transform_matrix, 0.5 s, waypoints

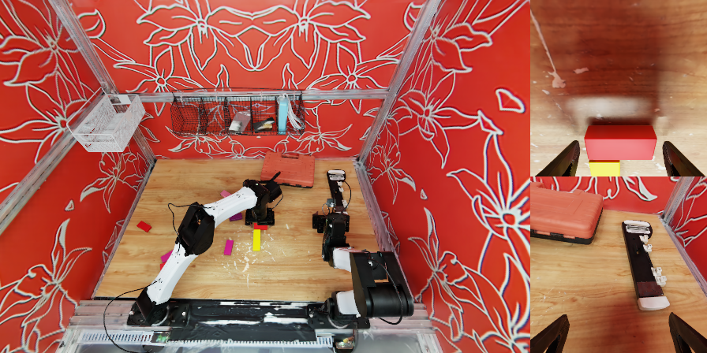R 353 -324 86, 88 -17 -44, -11 -98 15, 93. L 336 -36 24, -1 -1 -100, 1 -100 1, 74. Camera -121 -82 899, 64 3 -77, 1 -100 -2
right matrix: 0.456 -0.111 0.883 0.353 0.080 -0.983 -0.165 -0.324 0.886 0.146 -0.440 0.086; gripper: 0.093
left matrix: 1.000 0.007 -0.007 0.336 0.007 -1.000 -0.006 -0.036 -0.007 0.006 -1.000 0.024; gripper: 0.074

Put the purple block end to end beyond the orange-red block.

right matrix: 0.456 -0.112 0.883 0.353 0.080 -0.983 -0.165 -0.324 0.887 0.146 -0.439 0.086
left matrix: 0.997 -0.081 0.006 0.338 -0.081 -0.997 -0.003 -0.028 0.006 0.003 -1.000 0.063; gripper: 0.075
